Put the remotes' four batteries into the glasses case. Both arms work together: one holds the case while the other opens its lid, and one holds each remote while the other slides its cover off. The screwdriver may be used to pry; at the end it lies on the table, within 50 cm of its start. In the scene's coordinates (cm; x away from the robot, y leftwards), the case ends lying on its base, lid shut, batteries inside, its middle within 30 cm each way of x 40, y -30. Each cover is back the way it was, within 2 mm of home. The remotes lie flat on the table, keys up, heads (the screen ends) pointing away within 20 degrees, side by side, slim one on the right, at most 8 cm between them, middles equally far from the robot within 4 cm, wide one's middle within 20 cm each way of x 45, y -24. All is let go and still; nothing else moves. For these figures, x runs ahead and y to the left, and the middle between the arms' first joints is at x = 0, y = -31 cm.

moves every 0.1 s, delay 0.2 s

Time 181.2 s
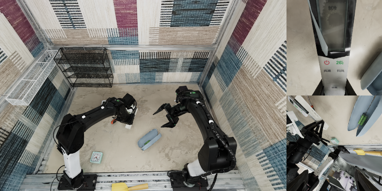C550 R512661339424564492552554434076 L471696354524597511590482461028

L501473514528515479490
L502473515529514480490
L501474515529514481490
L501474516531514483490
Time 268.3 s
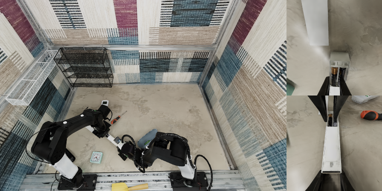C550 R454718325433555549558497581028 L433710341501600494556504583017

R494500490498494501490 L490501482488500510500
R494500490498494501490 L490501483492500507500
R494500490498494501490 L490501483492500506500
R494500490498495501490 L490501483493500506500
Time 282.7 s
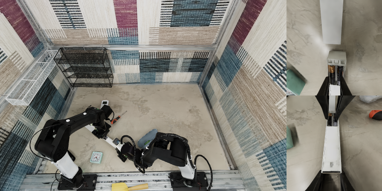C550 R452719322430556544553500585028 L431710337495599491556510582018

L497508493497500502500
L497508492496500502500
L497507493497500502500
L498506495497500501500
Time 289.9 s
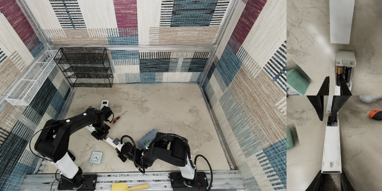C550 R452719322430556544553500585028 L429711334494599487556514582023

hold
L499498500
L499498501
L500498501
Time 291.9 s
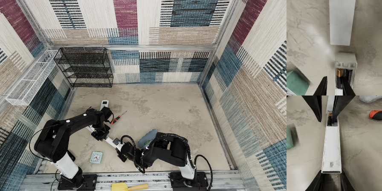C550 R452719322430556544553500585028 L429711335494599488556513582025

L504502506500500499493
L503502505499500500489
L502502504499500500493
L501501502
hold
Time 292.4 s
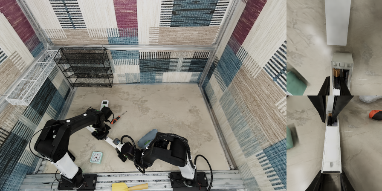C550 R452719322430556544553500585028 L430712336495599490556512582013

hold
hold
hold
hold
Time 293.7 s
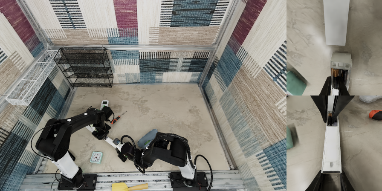C550 R452719322430556544553500585028 L430712336494599488556513582012

hold
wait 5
L500501500505500497490
L500500501509500494490
L501500501514500491504
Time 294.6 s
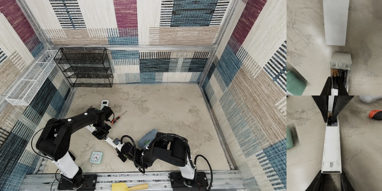C550 R452719322430556544553500585028 L430712336495599489556512582011

L501500501516500489500
L502500501516501488500
L502500501515501488500
L502499501515501488500
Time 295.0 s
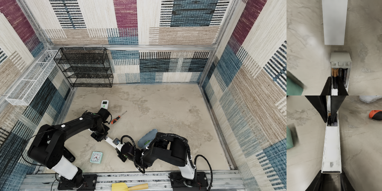C550 R452719322430556544553500585028 L430711335503600503556496583011

L502499501516501488500
L502499501516501488500
L502499501516501488500
L502500501511502491500
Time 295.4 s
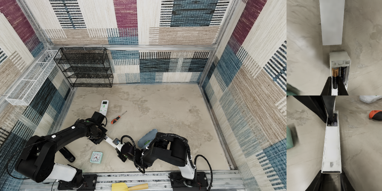C550 R452719322430556544553499585028 L430711335513597519554477581011

L502500500506502494500
L502500500503502497500
L501500500502501498500
L501500500502501498500
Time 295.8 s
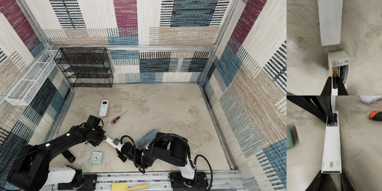C550 R452719322430556544553499585028 L429711335518595526553468579011

L501500500506501495500
L501500500509501493500
L501500500512501492500
L502500500513501491500
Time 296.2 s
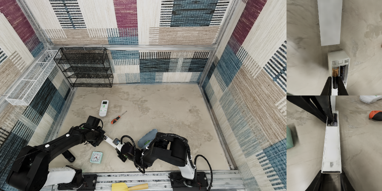C550 R452719322430556544553499585028 L429711335521593530552464577011

L502500500509502494500
L502500500505502496500
L502500500502502498500
hold
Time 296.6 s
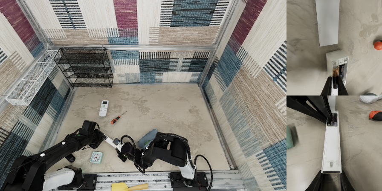C550 R452719322430556544553499585028 L429711335527588538549453573011

hold
hold
L501500500501501499514
L501500500501501499508
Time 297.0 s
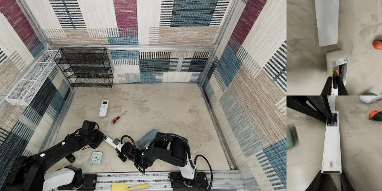C550 R452719322430556544553499585028 L429711335527588538549453573011

hold
L502497503
L501497502
L501497502
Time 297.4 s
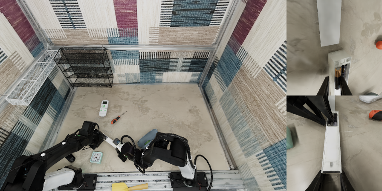C550 R452719322430556544553500585028 L429712334527588538550453573019

L501497502
L501497501496500503500
L501496501489500507500
L500496502484499511500
L499495501481499513500
L497497498480499515500
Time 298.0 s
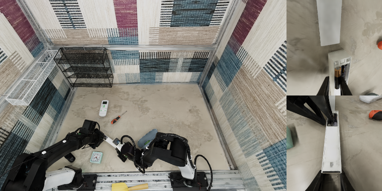C550 R452719322430556544553500585028 L430711335525592531552460576019

L496498496480498516500
L496498496480498516500
L495498495479498516500
L495498495479498516500
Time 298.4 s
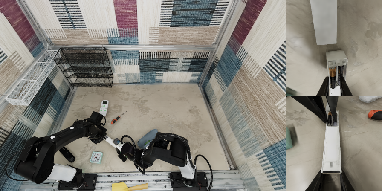C550 R452719322430556545554500584028 L431711336513598512557483581019

L495498495479498516500
L495498495480498517500
L495499495480499518500
L494499494485499514500
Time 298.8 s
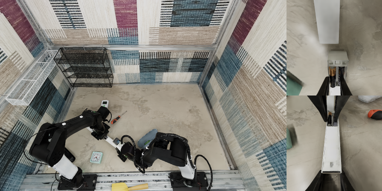C550 R453719322431556545554500584028 L431711338498599489557510581019

L494500493491499510500
L494500493495498507500
L494500493496499506500
L494500494496499506500
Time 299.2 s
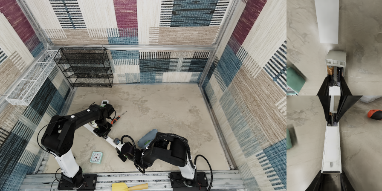C550 R453719322431556545554500584028 L432710338493598483557518580018

L494500494496499506500
L494500494496499506500
L495500494497499505500
L495501494498499503500
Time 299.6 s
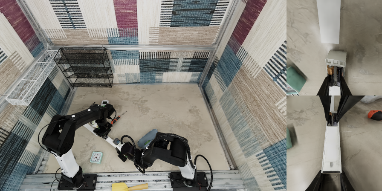C550 R453719322431556545554499584028 L432710338491598482556520580018

L495501495498500502500
L496501495
L497501495
L498501495
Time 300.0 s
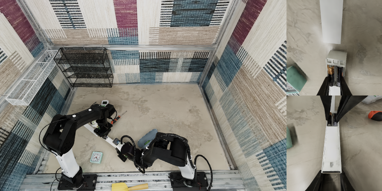C550 R452719322430556545553499585028 L431710337489598481555522580018

L499501496
L499501497
L499501497
L499499497
L499497496
L499497496
L499497496
L499497497
L500497497
L500497497
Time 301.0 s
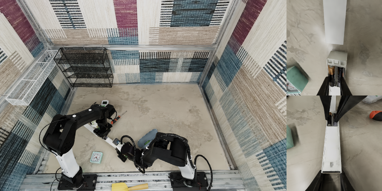C550 R452719322430556544552499585028 L431710337488597480555523580018

L500497497
L500497498
L501498500
L503498504
L504498507503499499500
L504498507503499499500
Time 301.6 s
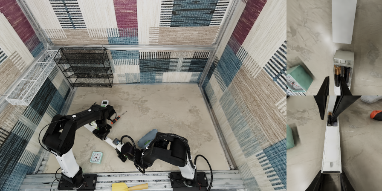C550 R452719322430556544552500585028 L430710334487597477555526579018

L503498507503499499500
L503498507503499499500
L503498507503499499500
L503499506
L503499506
L502499505
L502499505
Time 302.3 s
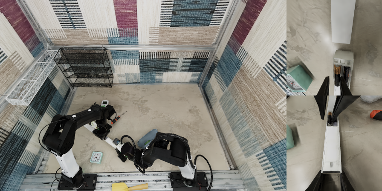C550 R452719322430556544553500585028 L430710335487597478555526579018

L502500504
L502500503
L501500502
hold
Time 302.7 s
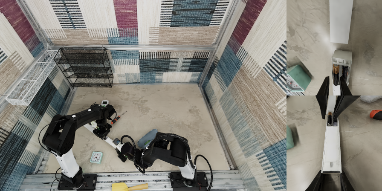C550 R452719322430556544553500585028 L430710336488597479555524580018

hold
hold
hold
hold
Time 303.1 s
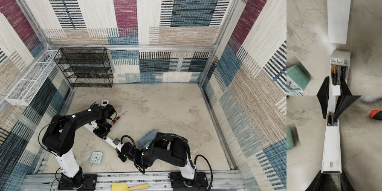C550 R452719322430556544553500585028 L430710336488597480555523580018

L500502499499501500500
L499504498498501500500
L499505498497500501500
L499507497497501501500
L499507497497501501500
L499507497497501501500
L499507497497501501500
L499507497496501501500
L499507497496501501500
L499506497497500501500
L500504497
L499504497
L499504498
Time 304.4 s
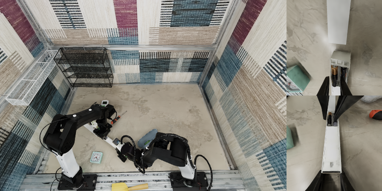C550 R452719322430556544553500585028 L430710336487597479555525580018

L499504498498500500495
L499504497498500500495
L499504497
L499503496
L499503496
L499503496
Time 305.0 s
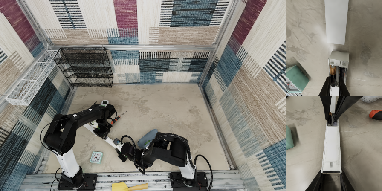C550 R452719322430556544553500585028 L431710337488597479555524580014

L499503496
L499503496
L499503496
L499503496
L499503495
L499503496
L499503496
L499503496
L499503496
L499503496
L499503496498500501493
L499503495498500501493
L499503496
L499501498
L499501498
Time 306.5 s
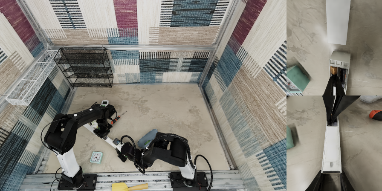C550 R452719322430556544553500585028 L431711336487597478555526580005

L499501498
L499501498
L499501498
L499501498
L499501498
L498501498
L499501498
L499501498
L499501498
L499499499504500497500
L500497500509500494500
L500497500508500495500
L501497500505500496500
L501497500501500498512
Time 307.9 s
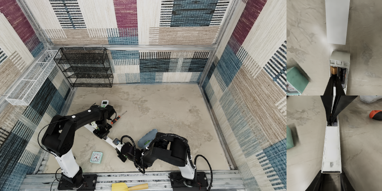C550 R452719322430556544553499585028 L430711336490598484555519581004

L500497500501500498512
L500497499501500498507
L502496503502500498500
L502495503
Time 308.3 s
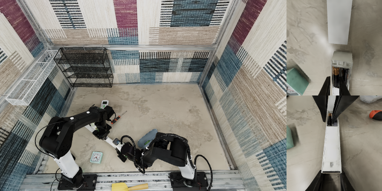C550 R452719322430556544553499585028 L430711335490598484556519581015

L502495503
L502495503
L501495503
L501497503
L500498502
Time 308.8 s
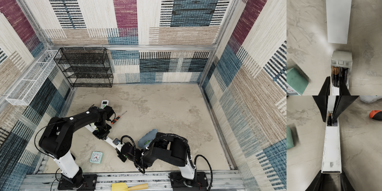C550 R452719322430556544553499585028 L431711335492598484556518581015

hold
hold
hold
hold
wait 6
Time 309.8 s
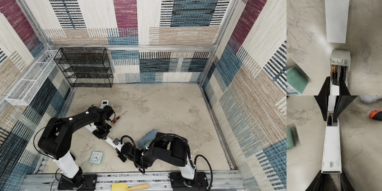C550 R452719322430556544553499585028 L431710336492599485556517581015

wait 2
L499502499
L499504498498500501500
L498505498
L498507497497500501500
L498508497496500502500
L498510496496500502500
L498509496496500502500
L498508496497500501500
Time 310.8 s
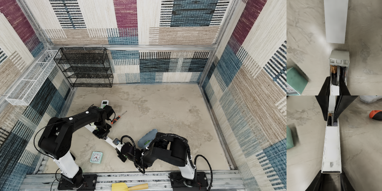C550 R452719322430556544553499585028 L431710336492598485556517581015

L498508496497500501500
L498508496497500501500
L498508496497500501500
L498508496497500501500
L498508496497500501500
L498508496497500501500
L498506496498500501500
L498503497500500500500
L498501497501500499500
L498499497503500498500
L498499497503500499500
L498499497
hold
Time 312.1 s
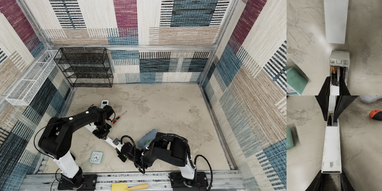C550 R452719322430556544553499585028 L430711336492599485556517581015

hold
L500498499
L500498499
hold
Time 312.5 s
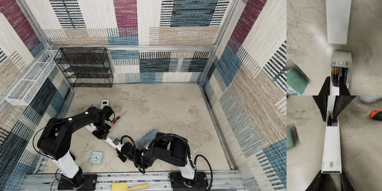C550 R452719322430556544553499585028 L430711335492599486556516582015

hold
hold
hold
hold
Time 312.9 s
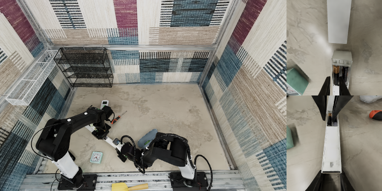C550 R452719322430556544553499585028 L430710335493599487556515582015

L500502499499500500500
L499503499
L499504498498500500500
L500506498497501501500
L500507497497500501500
L499508497496500501500
L499508497496500501500
L499508497496500501500
L500506497497500501500
L500506497497500501500
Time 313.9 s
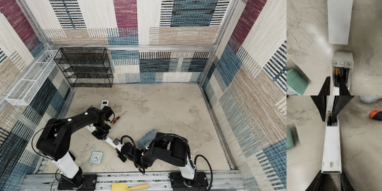C550 R452719322430556544553499585028 L430711335492599486556516582015

L500506497497500501500
L499506498497500501500
L499505497497500501500
L499504497497500501500
L500503499499500500500
L501502502501499499500
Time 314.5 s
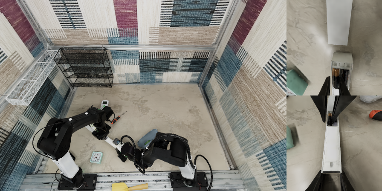C550 R452719322430556544553500585028 L430712335492599486556516582015

L501502502501499499491
L501502502501499499491
hold
hold
hold
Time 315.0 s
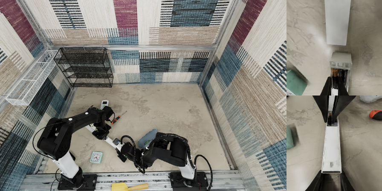C550 R452719322430556544553500585028 L430712336493599486556515582011

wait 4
L500502500500500500504
L500502500
L500502500500500500490
hold
L500502500500500499504
L500502500
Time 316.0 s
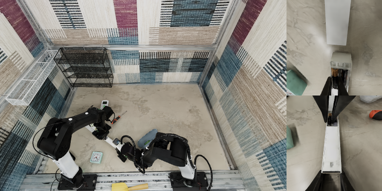C550 R452719322430556544553500585028 L430712336493599486556515582011

L500502500
hold
L500501501505500497500
L500501501509500494500
L501501501513500491500
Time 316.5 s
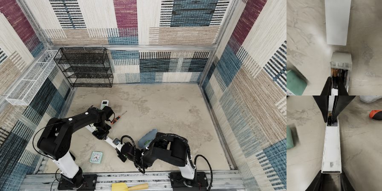C550 R452719322430556544553500585028 L430712336493599487556515582011

L501500501514500490500
L501500501514500490500
L501500501514500490500
L501500501514500490500
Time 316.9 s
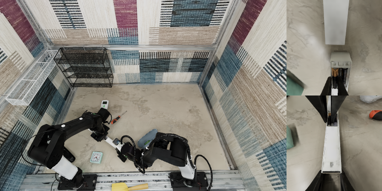C550 R452719322430556544553499585028 L430711335503600502556497583011

L501500501514501490500
L501500501514501490500
L501500501514501490500
L501499501514501490500
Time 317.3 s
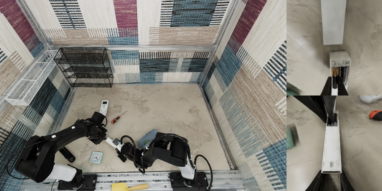C550 R452719322430556544553499585028 L430711335513597518554478581011

L501499501513501490500
L501500500513501490500
L501500500513501490500
L501500500509501493500
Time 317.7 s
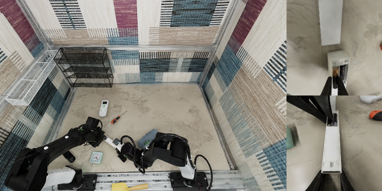C550 R452719322430556544553499585028 L429711334523592533551460577011

L501500500505501496500
hold
hold
hold
